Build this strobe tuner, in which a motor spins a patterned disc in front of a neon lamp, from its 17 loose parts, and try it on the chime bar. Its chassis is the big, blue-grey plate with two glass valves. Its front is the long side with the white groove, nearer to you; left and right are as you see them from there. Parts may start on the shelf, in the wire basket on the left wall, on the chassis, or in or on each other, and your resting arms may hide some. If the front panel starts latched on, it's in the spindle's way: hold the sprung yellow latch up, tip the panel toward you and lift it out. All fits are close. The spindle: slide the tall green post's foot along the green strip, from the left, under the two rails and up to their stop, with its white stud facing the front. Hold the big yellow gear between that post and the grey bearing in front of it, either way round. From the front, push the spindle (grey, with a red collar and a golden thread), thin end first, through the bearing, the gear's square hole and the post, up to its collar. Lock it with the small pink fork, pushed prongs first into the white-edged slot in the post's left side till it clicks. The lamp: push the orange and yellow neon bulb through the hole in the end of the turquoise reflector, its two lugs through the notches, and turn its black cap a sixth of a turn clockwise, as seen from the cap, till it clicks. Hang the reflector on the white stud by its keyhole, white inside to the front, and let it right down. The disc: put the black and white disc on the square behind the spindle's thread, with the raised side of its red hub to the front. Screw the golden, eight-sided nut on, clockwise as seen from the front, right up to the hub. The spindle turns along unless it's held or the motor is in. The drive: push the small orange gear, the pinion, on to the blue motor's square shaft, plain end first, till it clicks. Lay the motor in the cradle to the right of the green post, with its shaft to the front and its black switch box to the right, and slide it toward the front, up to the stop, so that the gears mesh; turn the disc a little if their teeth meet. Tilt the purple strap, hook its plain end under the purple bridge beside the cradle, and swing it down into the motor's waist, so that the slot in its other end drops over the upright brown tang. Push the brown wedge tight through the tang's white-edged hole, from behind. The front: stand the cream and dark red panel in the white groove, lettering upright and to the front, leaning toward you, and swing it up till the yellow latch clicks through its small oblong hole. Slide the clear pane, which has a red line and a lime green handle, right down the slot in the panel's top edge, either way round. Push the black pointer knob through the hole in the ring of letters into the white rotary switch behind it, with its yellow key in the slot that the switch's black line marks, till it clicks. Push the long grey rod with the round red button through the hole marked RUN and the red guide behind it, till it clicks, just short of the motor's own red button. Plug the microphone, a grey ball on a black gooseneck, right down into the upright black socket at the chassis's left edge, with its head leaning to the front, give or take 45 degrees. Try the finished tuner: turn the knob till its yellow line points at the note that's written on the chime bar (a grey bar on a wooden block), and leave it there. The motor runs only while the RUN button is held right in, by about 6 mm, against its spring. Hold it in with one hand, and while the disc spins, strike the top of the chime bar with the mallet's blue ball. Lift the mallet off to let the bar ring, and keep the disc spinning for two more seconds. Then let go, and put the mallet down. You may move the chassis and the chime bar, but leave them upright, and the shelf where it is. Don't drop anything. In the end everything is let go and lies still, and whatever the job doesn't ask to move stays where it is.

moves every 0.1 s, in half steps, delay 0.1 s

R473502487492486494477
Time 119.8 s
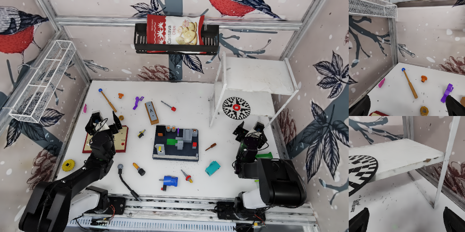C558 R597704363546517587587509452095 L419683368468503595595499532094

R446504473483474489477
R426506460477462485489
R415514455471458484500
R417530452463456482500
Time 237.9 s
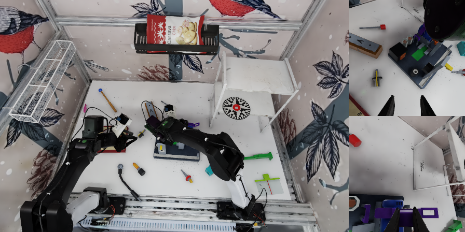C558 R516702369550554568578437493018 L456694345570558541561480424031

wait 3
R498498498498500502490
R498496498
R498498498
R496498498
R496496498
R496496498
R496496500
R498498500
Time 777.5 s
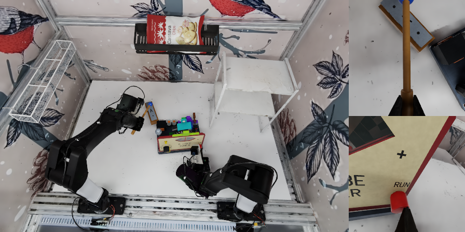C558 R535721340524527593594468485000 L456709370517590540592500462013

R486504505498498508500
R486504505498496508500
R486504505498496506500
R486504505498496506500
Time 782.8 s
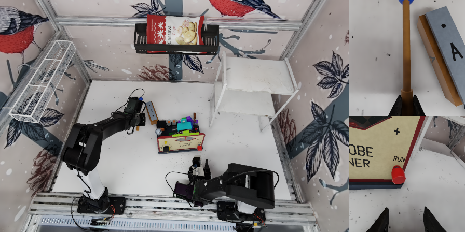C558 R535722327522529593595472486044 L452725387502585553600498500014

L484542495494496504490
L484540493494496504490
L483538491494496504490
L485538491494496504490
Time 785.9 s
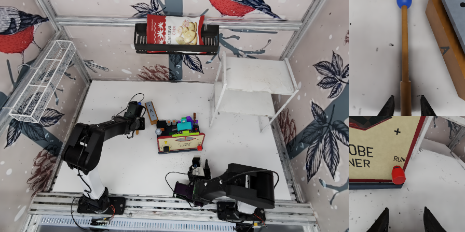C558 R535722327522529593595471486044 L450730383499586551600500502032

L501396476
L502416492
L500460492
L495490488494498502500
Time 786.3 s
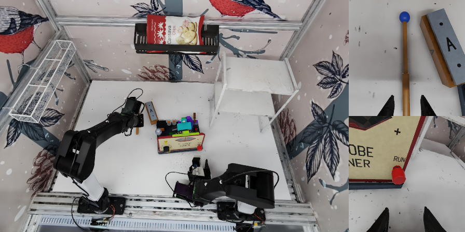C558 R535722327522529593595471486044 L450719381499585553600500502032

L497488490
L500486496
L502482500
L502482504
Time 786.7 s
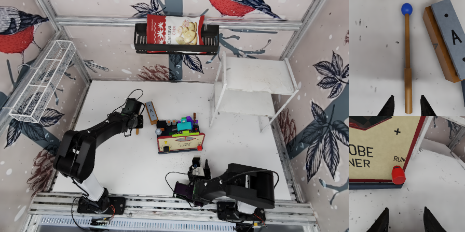C558 R535722327522529593595471486044 L450719379498586550600501502032

L502484504
L500488502
L500490502
L502492502
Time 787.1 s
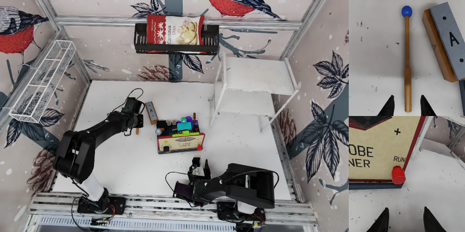C558 R535722327522529593595471486044 L450718380498586551600501503032

L500496502
hold
hold
hold
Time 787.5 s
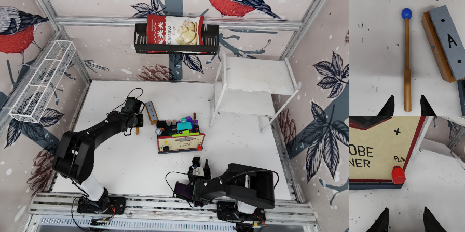C558 R535722327522529593595471486044 L450717380498586551600500503032

hold
hold
hold
hold
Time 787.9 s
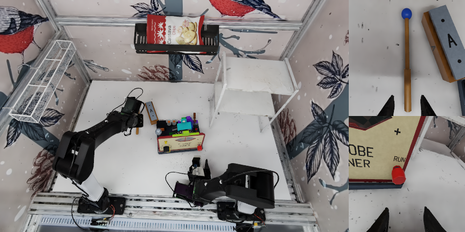C558 R535722327522529593595471486044 L450717380498586551600500503032

hold
hold
hold
hold
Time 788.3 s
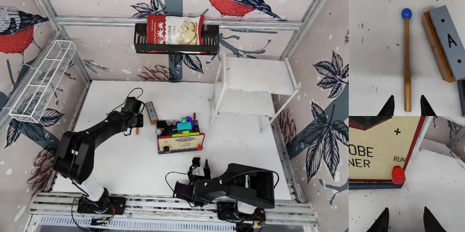C558 R535722327522529593595471486044 L450717380498586552600500503032

hold
hold
hold
hold
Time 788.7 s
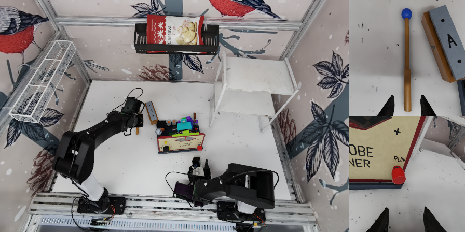C558 R535722327522529593595471486044 L450717380498586552600500503032

done
